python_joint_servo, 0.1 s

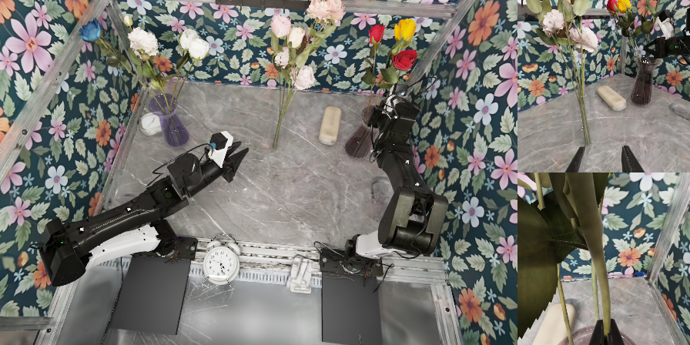R joints -9 83 54 16 -4 -1, 463 -369 260, 97 -9 -24, -9 -100 1, 4. L joints -47 46 29 14 -6 -1, 236 71 284, 74 -66 -7, -67 -75 0, 29. Camera -183 -6 946, 46 3 -89, 8 -100 1
right.servo_j([-0.156, 1.455, 0.934, 0.284, -0.074, -0.011])
right.gripper.move(0.004)
left.servo_j([-0.821, 0.803, 0.502, 0.239, -0.106, -0.014])
left.gripper.move(0.029)

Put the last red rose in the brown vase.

right.servo_j([-0.154, 1.463, 0.905, 0.291, -0.084, 0.000])
right.gripper.move(0.000)
left.gripper.move(0.030)
